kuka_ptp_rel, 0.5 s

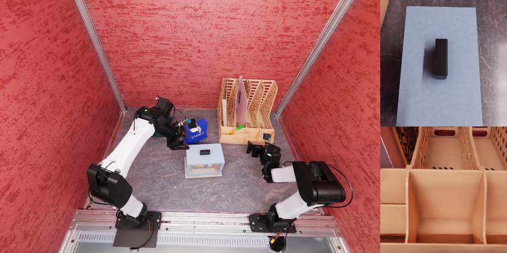R joints 2 91 20 52 4 2, 388 -306 99, 94 -5 -33, -5 -100 1, 89. L joints -19 88 91 -72 38 57, 271 98 266, 5 -67 -74, -99 -10 2, 56. Camera -135 86 872, 63 0 -77, 2 -100 2

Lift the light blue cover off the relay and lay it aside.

L: PTP_REL {A1 -4.87, A2 0.48, A3 -7.76, A4 11.47, A5 -2.47, A6 -6.00}
L: GRIP(54.7)
